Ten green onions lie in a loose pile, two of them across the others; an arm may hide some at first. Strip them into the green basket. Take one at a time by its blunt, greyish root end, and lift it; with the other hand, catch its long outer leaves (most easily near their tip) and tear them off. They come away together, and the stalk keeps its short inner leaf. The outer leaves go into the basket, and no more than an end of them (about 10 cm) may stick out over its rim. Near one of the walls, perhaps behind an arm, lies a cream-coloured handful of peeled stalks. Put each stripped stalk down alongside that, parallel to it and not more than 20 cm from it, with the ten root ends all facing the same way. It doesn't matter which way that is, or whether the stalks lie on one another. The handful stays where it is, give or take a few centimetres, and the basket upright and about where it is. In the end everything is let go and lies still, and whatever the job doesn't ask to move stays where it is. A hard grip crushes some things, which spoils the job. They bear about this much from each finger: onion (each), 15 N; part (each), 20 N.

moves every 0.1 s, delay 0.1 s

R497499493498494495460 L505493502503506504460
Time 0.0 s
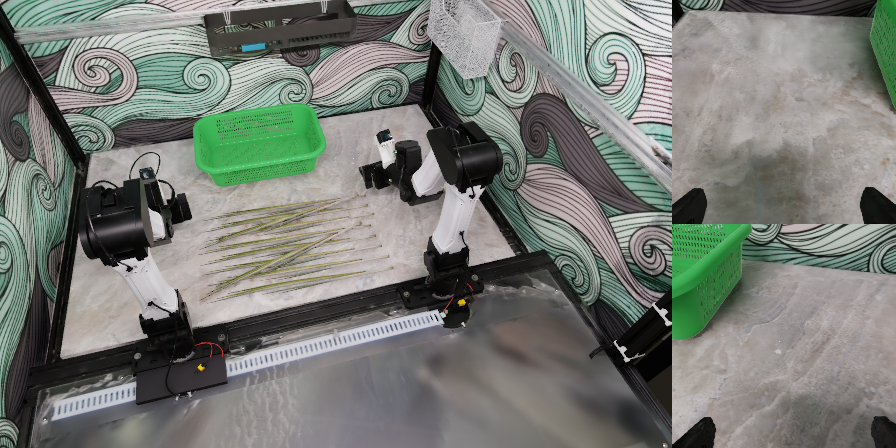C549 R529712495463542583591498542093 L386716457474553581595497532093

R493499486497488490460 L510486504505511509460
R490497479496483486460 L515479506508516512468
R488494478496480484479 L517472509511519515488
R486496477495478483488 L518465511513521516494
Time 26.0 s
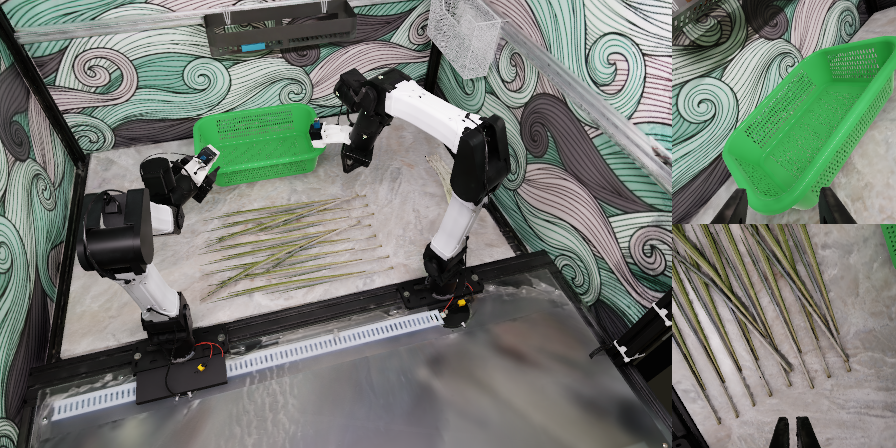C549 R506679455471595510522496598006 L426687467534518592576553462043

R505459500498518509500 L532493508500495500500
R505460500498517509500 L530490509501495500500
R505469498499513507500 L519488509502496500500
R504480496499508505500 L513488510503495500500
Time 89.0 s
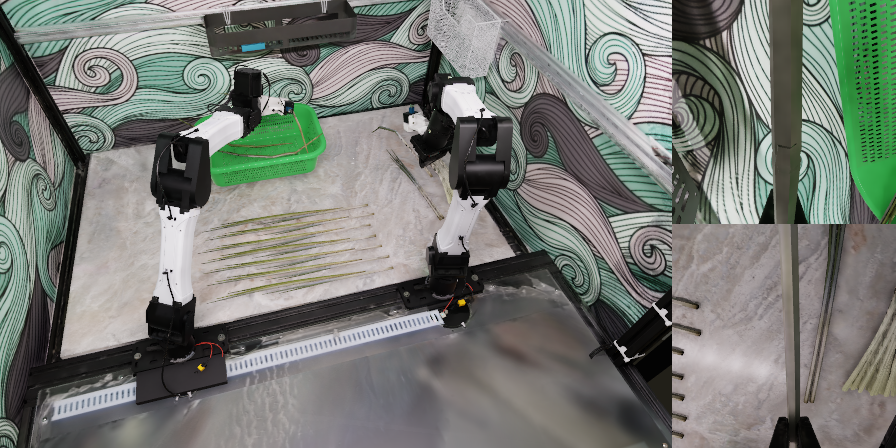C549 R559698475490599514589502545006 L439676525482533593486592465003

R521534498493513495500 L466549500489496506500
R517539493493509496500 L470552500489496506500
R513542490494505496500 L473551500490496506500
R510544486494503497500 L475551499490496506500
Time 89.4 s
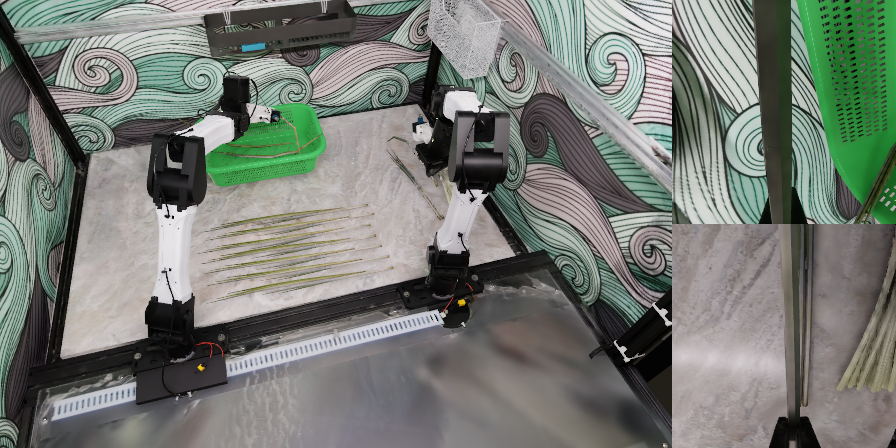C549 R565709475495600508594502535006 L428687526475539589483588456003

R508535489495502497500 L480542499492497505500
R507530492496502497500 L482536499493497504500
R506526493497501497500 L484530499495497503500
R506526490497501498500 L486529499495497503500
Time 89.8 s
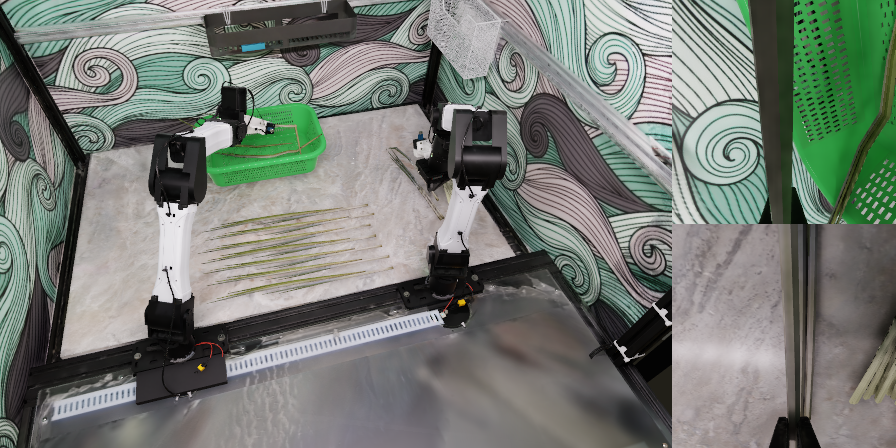C549 R566719473497600504594501534006 L424696527471544585480584450003

R505524489496501498500 L487528499496497503500
R505520490496501498500 L487526499496498502500
R504517491497500498500 L488522499497498502500
R503516491497500498500 L489519499497498501500
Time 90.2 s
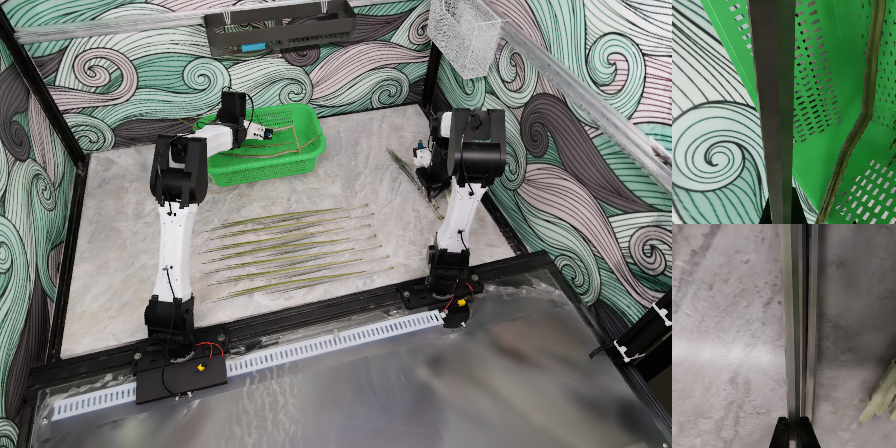C549 R567724471498600503594501533006 L422701527469546583479582447003

R503515490496500499500 L490519499497498501500
R503515489496500499500 L491520499497498501500
R503515488496500499500 L490520499497498502500
R503512488496500499500 L491517499498499501500
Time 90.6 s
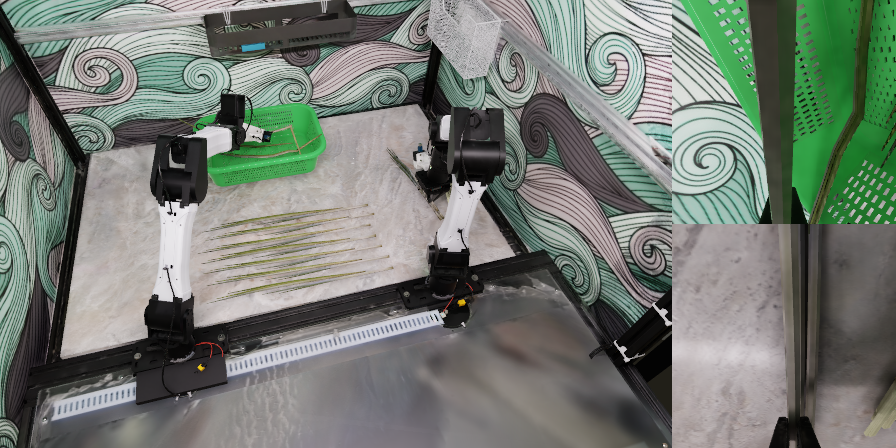C549 R567727471499600503594500533006 L420704527467547582479581445003

R503509489496500499500 L492513499
R503508490496500499500 L493511499
R502507490496500499500 L494511499
R502507489496500499500 L495511499
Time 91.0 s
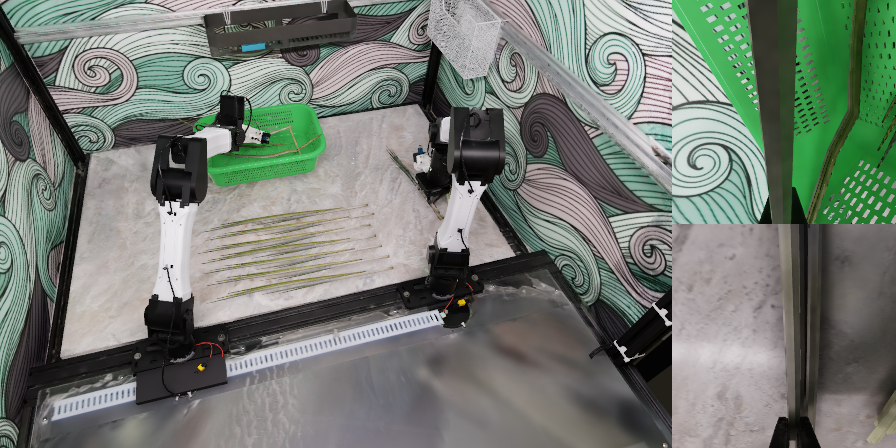C549 R568728471499600502595500533006 L419704527467547582479581445003

R502506490496500499500 L495512499
R501503493 L496511499
R501501497 L497510499
R500500497 L499506499
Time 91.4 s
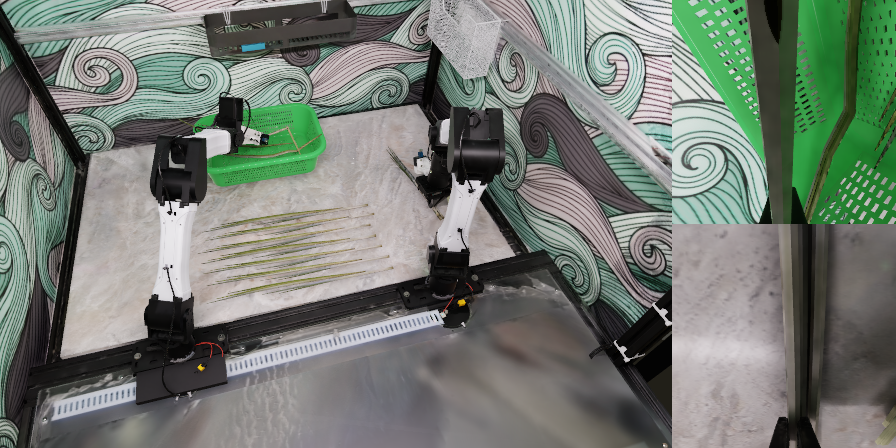C549 R568730469500600500595500532006 L418707527466548581479580444003

R500500497
R499500498
L501498501
hold
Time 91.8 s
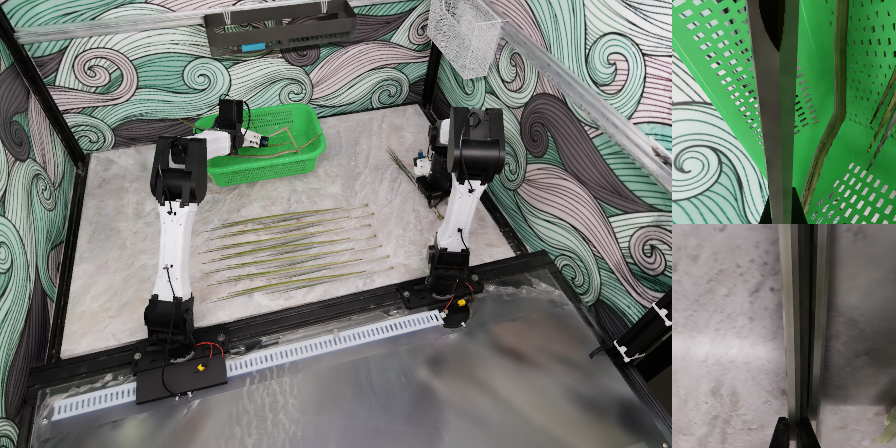C549 R568730468500600499595500533006 L418707526466548581479580444003

hold
hold
hold
R500500500500500500513 L501499500500500500528
R500500500500500500513 L501499500500500500528
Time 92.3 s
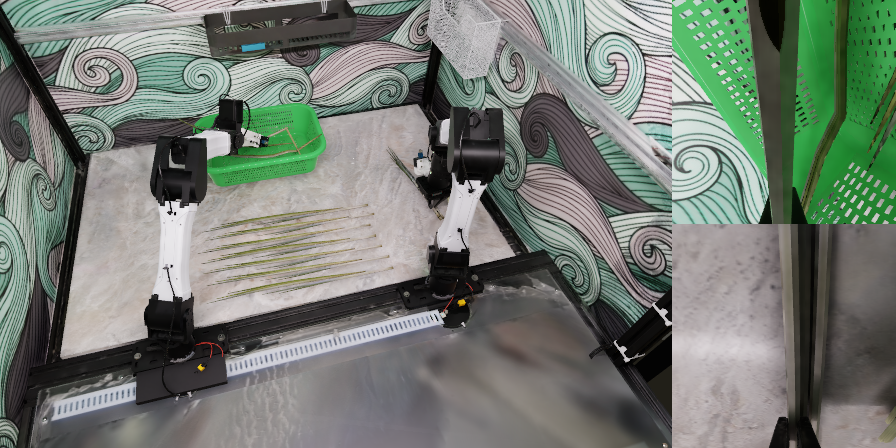C549 R568730468500600499595500533011 L418707526466548581479580444014

R500500500500500500508 L501499500500500500516
hold
hold
hold
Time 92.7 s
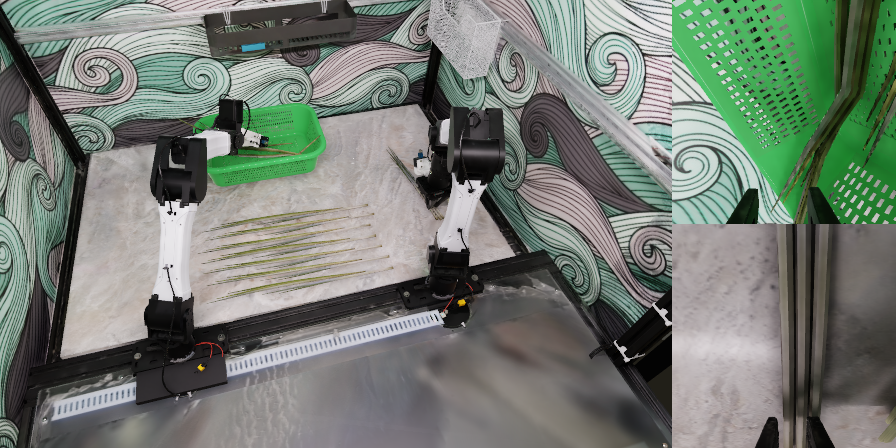C549 R568730468500600499595500533018 L418707526466548581479580444029

R500487500500493500500 L504487492502501493500
R500474500500485500500 L508475483504502485500
R496464502501478500500 L511464475506502479500
R491456506503475500500 L511445473509502475500
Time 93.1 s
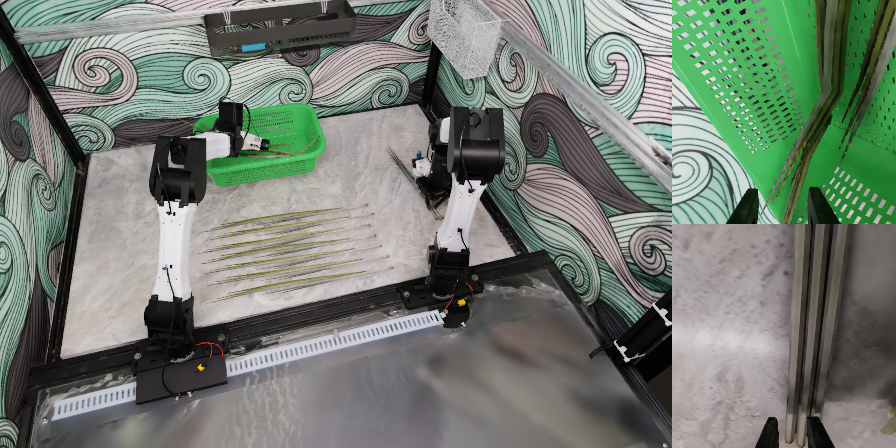C549 R568726467500600496591502541018 L420710522471553580485580442029

R479463504503473500514 L509432476512501472500
R469472501501472500514 L507434476512501471500
R463484499500472500508 L503448470510502471513
R462489501501474500500 L499461465507503471513
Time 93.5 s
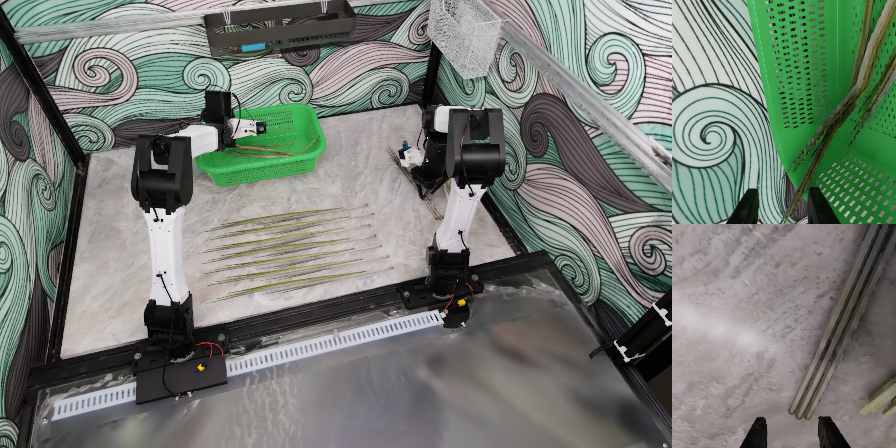C549 R559719469501600497576502565032 L421691515485549586506587451035

R462492504502475500500 L495473460507504471507
R462493506502475500500 L491475460509503471500
R462495507502475500500 L490478459511504471500
R462496507501475500500 L491477461512504471500
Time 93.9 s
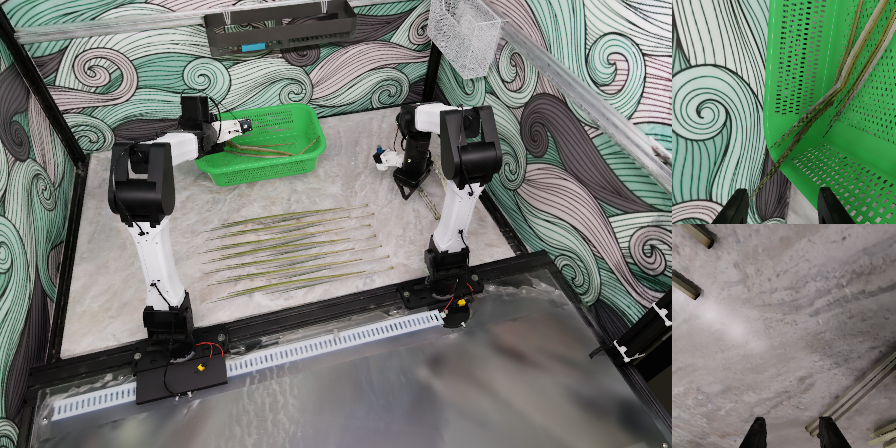C549 R546718469502600497556501583032 L416690501498550586528583452042

R462496506501475500500 L491476462514505471500
R461496506501475500500 L492475463514505471500
R461496506502475500500 L492475463515505472500
R461496505501475500500 L493475462515506472500
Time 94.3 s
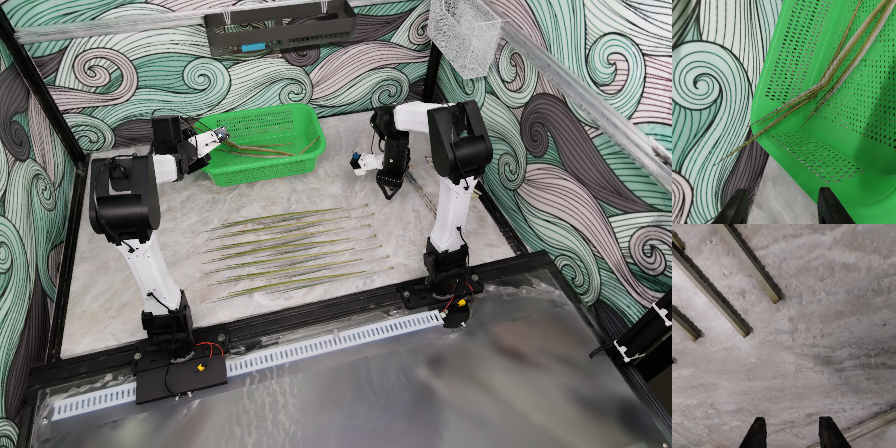C549 R533718470503600497532502595032 L409691488510543590551575458042

R461497505501475500500 L493475461515506472500
R462497505501476500500 L493476462514506473500
R474496504501482500500 L499475474512506480500
R478497504501484500500 L501476477512507483500
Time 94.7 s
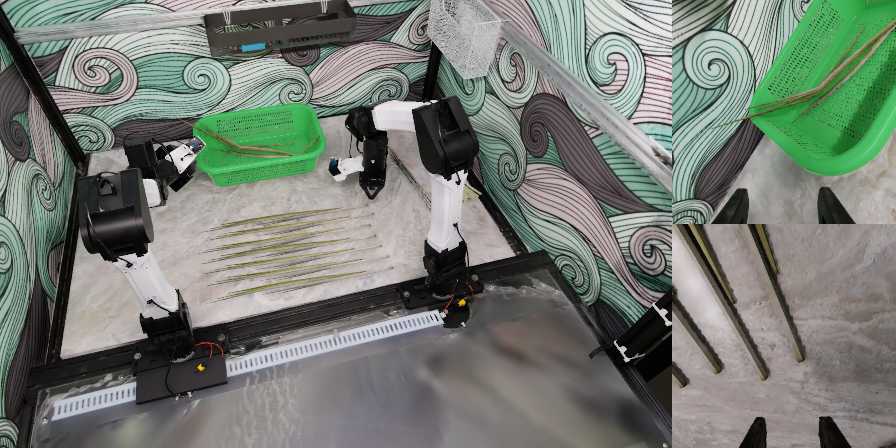C549 R521719470504600498509502600032 L403690476520532593569563463042

R480498503501486500500 L501477478511506485500
R478499504501486500500 L499482475510505485500
R480499502500487501500 L499482479508504488500
R486502503501488501500 L503482487507504492500
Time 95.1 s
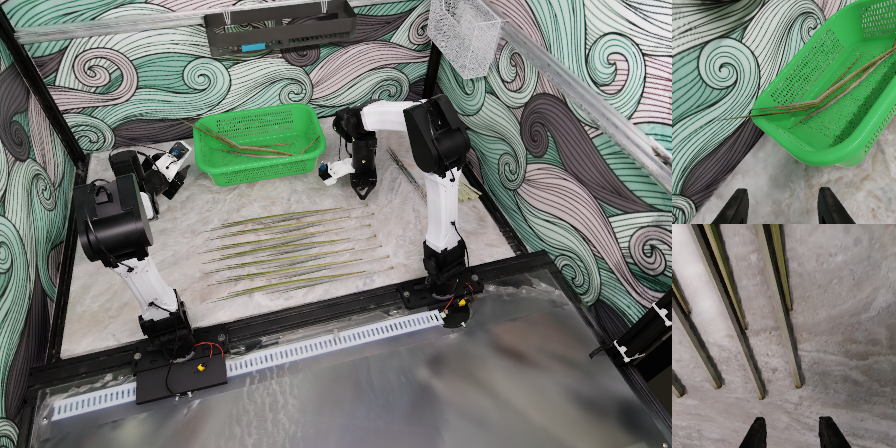C549 R517720470504600498497502600032 L401689471525525594576555465042

R490504503501490501500 L506482493506504496500
R491506502501490501500 L506485495505503498500
R491507503501491501500 L504488495504502499500
R491507503501491501500 L503489495504501500500
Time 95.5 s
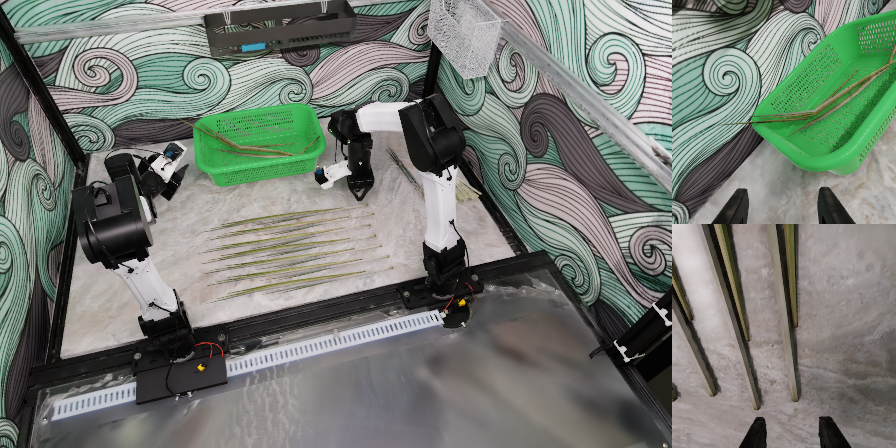C549 R514721471505600498487502599032 L402687470529520594578552465042

R492508502501491501500 L503491495503501500500
R492509502501491501500 L502492496
R494506501501494501500 L501495497
R495504501501496501500 L500498499
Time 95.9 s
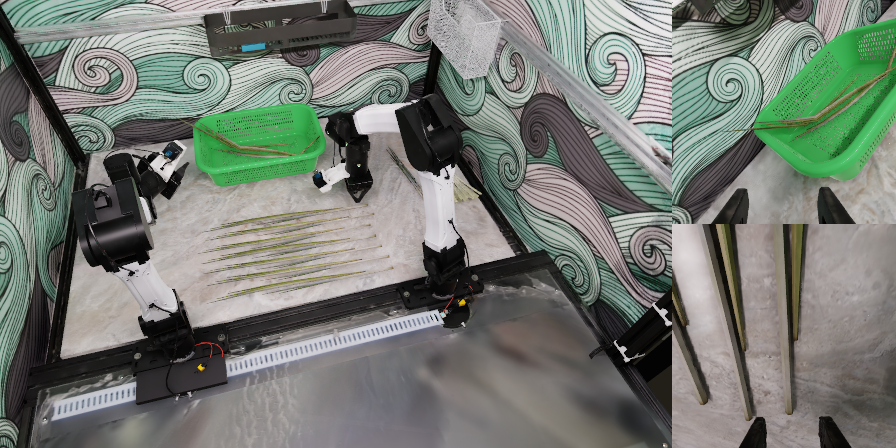C549 R513724471504600499481502598032 L403684469530517594577553466042

R496502500 L500501499
R497502500
R497502500
R497501500
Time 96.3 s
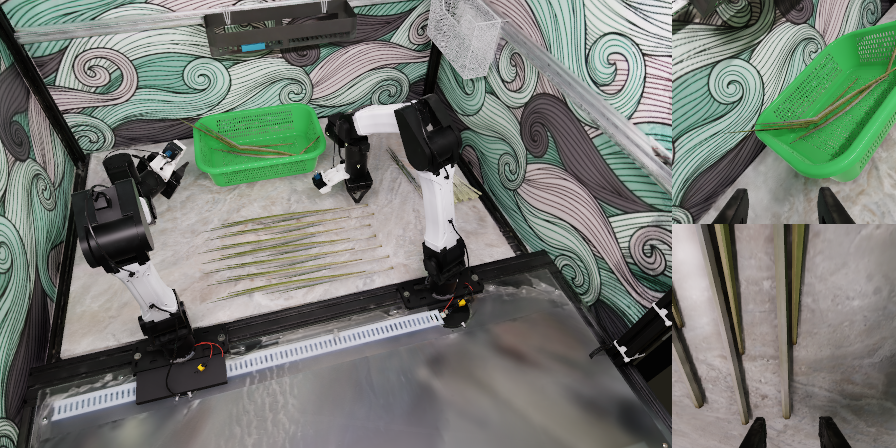C549 R513724471504600499480502598032 L403684469530517594577553466042

R497501500
R498501500
hold
hold
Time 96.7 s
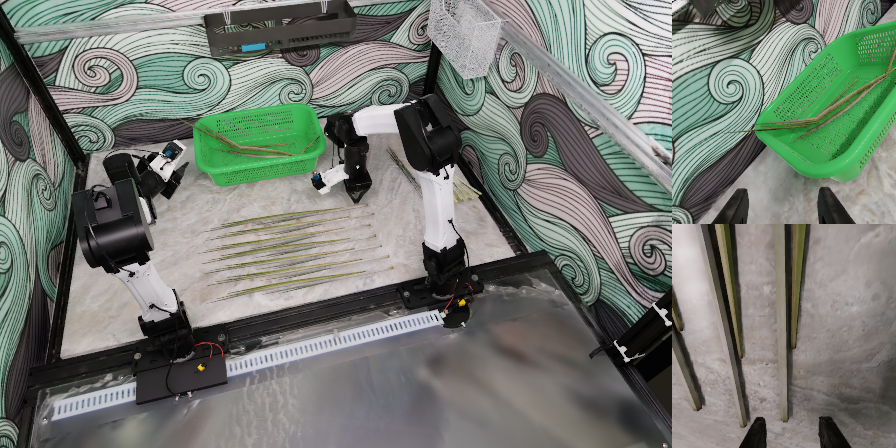C549 R512724471504600500478501598032 L403684469530517594577553466042

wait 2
R500507499
R500512499
R500514499499499500500
R499509500
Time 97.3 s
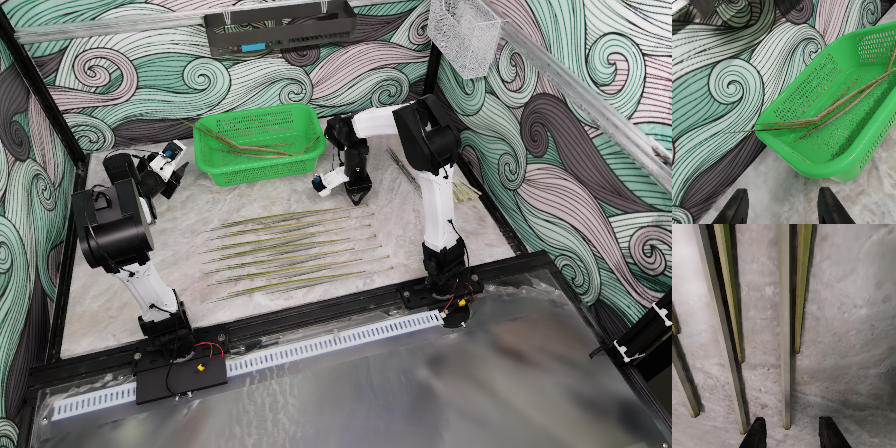C549 R513727470505600499478502598032 L403684469530517594577553466042

R498506502
R497506502
R498508501
R498509500
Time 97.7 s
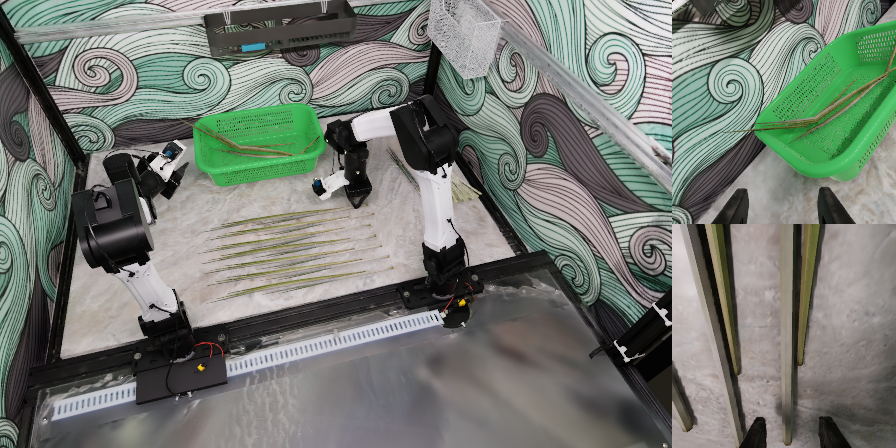C549 R512730471504600499478502597032 L403684468530518594577553465042

R498509500
R498506501
R498503501
R498501501
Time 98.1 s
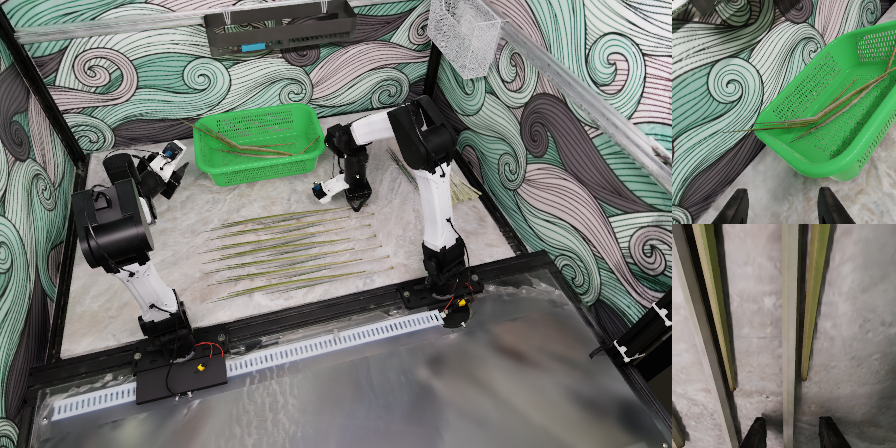C549 R512732470505600499477502597032 L403684468530518594577553465042

hold
hold
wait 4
R498500501501499501475
R498500501501499501475
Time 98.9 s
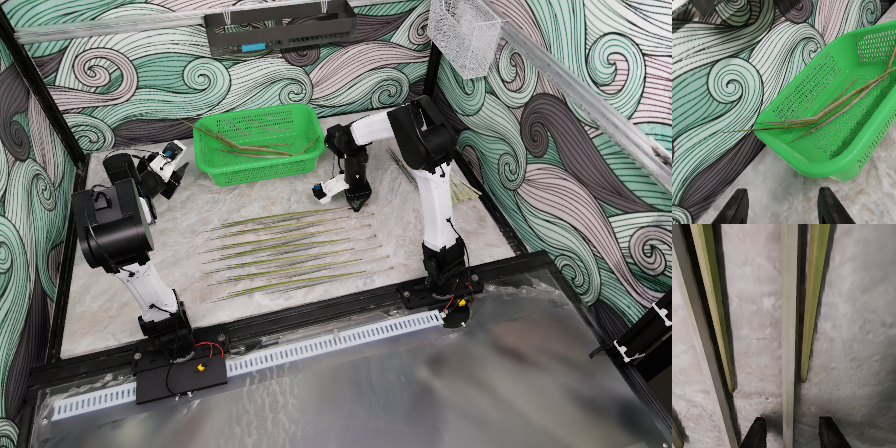C549 R512732470504600499477502597026 L403684468530518594577553465042

R499500500500500500488
hold
hold
hold
